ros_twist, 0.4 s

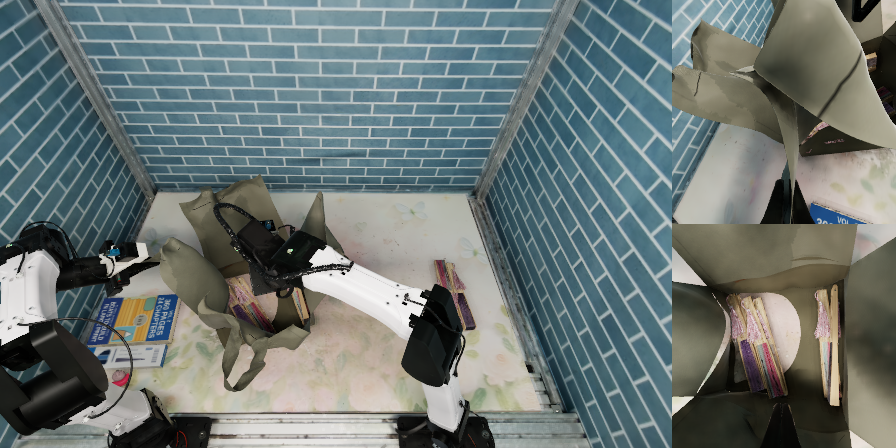R 277 78 200, 41 28 -86, 32 -93 -15, 0. L 292 330 239, 51 -70 -50, -85 -32 -42, 5. Camera -132 -58 880, 64 -1 -77, -1 -100 1

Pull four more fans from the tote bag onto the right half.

right_twist: {linear: {x: -0.003, y: 0.016, z: -0.025}, angular: {x: 0.07, y: 0.06, z: 0.00}}
right_gripper: {position: 0.000}
left_twist: {linear: {x: 0.000, y: 0.000, z: 0.000}, angular: {x: 0.00, y: 0.00, z: 0.00}}
left_gripper: {position: 0.003}
